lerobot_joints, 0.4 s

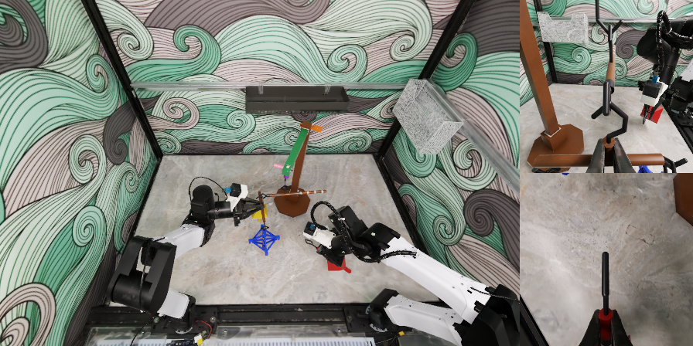R joints 35 63 43 -46 -11 -24, 185 -136 107, 23 38 -90, 88 -48 3, 10. L joints -15 85 35 48 68 1, 286 67 228, 13 -99 -1, -99 -13 0, 10. Camera -135 75 876, 65 -1 -76, -1 -100 1
{"right_j1.pos": 35.1, "right_j2.pos": 63.1, "right_j3.pos": 43.1, "right_j4.pos": -46.3, "right_j5.pos": -10.7, "right_j6.pos": -24.4, "right_grip.pos": 11, "left_j1.pos": -14.6, "left_j2.pos": 85.0, "left_j3.pos": 35.0, "left_j4.pos": 48.2, "left_j5.pos": 67.6, "left_j6.pos": 1.4, "left_grip.pos": 11}

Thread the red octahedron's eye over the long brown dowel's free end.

{"right_j1.pos": 46.7, "right_j2.pos": 55.1, "right_j3.pos": 38.7, "right_j4.pos": -36.1, "right_j5.pos": 8.1, "right_j6.pos": -0.9, "right_grip.pos": 0, "left_j1.pos": -14.6, "left_j2.pos": 85.0, "left_j3.pos": 35.0, "left_j4.pos": 48.2, "left_j5.pos": 67.6, "left_j6.pos": 1.4, "left_grip.pos": 0}
